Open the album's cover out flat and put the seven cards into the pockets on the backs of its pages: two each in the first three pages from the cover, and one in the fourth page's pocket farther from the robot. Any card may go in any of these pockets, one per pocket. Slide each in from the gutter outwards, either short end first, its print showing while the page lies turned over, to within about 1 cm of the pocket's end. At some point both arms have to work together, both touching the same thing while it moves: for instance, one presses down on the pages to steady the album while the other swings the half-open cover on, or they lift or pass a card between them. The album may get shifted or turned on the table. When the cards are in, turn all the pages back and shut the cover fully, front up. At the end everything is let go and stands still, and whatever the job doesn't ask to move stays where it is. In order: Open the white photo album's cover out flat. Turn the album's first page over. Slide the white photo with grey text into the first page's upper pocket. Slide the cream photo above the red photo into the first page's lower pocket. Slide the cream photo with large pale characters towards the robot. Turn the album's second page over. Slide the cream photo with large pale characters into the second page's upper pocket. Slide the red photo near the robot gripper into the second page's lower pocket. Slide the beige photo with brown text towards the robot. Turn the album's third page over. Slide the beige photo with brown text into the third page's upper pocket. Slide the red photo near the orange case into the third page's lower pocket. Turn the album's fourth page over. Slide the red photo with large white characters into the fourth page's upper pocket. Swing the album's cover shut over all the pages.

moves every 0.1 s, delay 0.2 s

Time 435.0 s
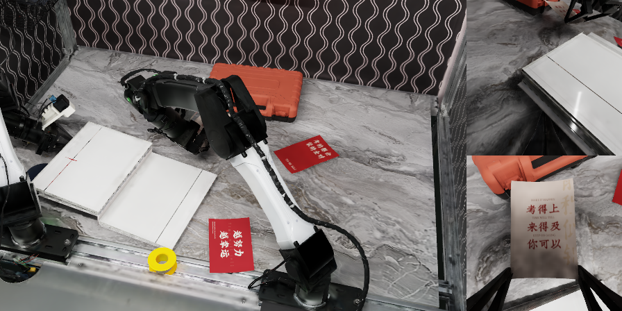C544 R472721496535584543578500437092 L398728498581557515531480407000

hold
R500492499
R499484499500498501500
R499478494500491501500
R497472491500484503500
R496467488500477504500
R491460492503473507500
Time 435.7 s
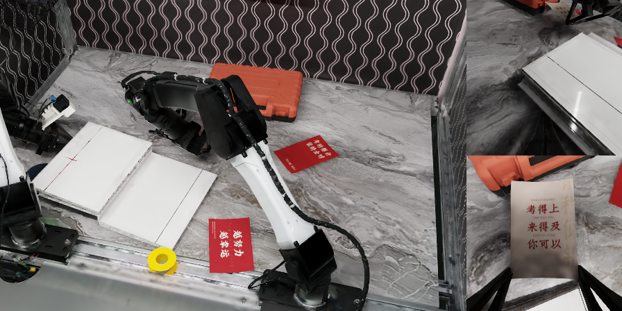C544 R475722493536584540581493441092 L398728498581557515531480407000

R486461495504471509500
R485466495503471508500
R484470495503470508500
R484472494502470507500
R485472493502469507500
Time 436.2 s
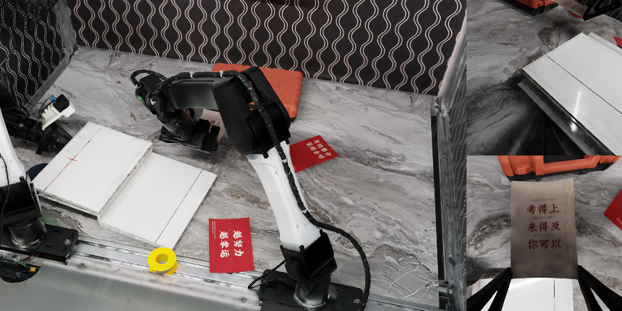C544 R476715486520587544595494469092 L398728498581557515531480407000

R485471494503469508500
R487472493503469508500
R487472492503469508500
R485473492503469507500
R485474491503469507500
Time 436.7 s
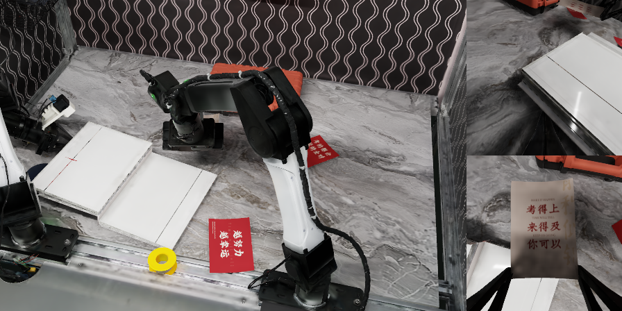C544 R476712480503590543600496502092 L398728498581557515531480407000

R485475491503469507500
R486476490502469507500
R486476490503468507500
R486477488503468507500
R487479487503468507500
